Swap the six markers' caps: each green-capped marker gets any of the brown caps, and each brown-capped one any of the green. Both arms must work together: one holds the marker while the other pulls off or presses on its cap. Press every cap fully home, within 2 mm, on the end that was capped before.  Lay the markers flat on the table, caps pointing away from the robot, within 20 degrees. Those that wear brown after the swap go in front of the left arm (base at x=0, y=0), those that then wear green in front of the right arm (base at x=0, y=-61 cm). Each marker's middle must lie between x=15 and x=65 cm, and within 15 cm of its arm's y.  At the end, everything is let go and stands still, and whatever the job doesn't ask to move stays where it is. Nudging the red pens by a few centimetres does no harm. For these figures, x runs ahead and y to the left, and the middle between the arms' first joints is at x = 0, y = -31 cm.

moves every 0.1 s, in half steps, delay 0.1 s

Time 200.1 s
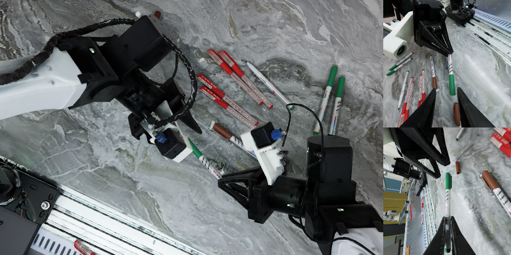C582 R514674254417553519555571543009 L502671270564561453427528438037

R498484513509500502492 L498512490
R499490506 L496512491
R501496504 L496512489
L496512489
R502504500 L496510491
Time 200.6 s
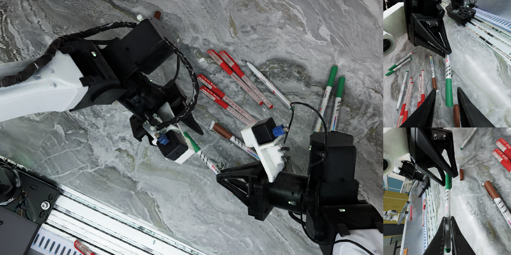C582 R514671255416551521554570547009 L502672269564561453427528437037

R502504498 L497506494
R502504498
R502504498
R502504498
R502504498
R502504498
R502504498
R502504500 L502496500502502498483
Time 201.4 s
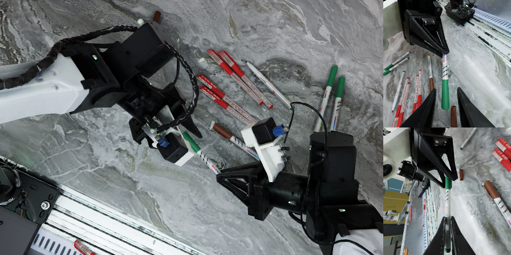C582 R514671255416551521554570546009 L502673269563561452427526437037

R502504500 L504492499502502498483
L504492499502502498470
L502492502502500498479
L502492502500500500490
L500494500500500500490
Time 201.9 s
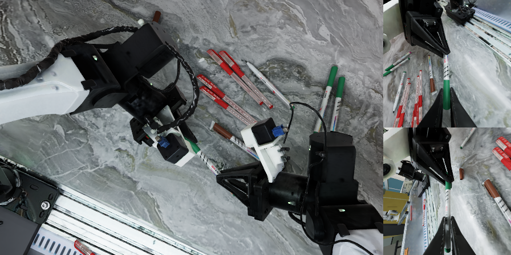C582 R514671255416551520554570546009 L502673269563561453427527437011

L500494500500500500490
L500492500
L500494502
R503506481487500498492 L495498517507494507490
R505510464475502497492 L488502531513490514490
R507512452465502497492 L482504546518484519490
R509516439458502494492 L478504557521480523490
R511522429452502495492 L474508566523476524490
R511530419446504494492 L469514573525474526490
R512536414442504495492 L468520577527472525490
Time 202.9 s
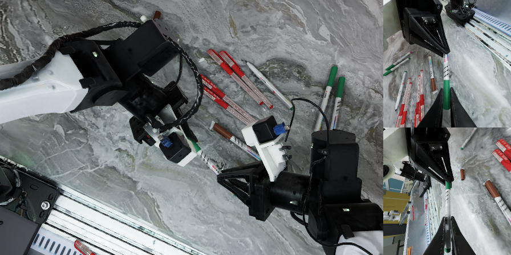C582 R514668255417552519555571545009 L502670269562563453426525437011

R513542410440504493492 L467524582530472527490
R513546410440504495492 L466528580530472527490
R513548410442504495492 L468530579529474525490
R511548410442504495492 L465530582529474525490
R511548410442504495492 L463530584531474525490
